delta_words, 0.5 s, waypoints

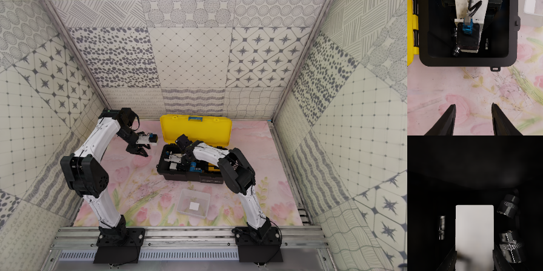R -134 831 455, -45 89 6, 14 0 99, 37. L -283 683 463, 40 91 -5, -9 -1 -100, 44. Camera 882, 0 77 64, 100 0 0

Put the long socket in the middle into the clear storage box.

R right 20 up 49 near 5 ccw 1 close 5 L down 1 tipaway 0 close 6
